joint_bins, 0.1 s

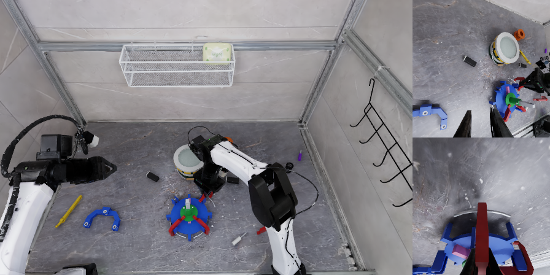R joints 35 119 97 -72 -13 77, 292 -58 80, -19 14 -97, -68 -74 2, 10. L joints 4 68 71 -58 27 -8, 297 250 248, 53 -42 -74, -8 -89 45, 20. Camera -120 -51 885, 65 -1 -76, -2 -100 0

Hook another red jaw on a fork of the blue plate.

128 128 127 128 128 128 0 128 128 128 128 128 128 57
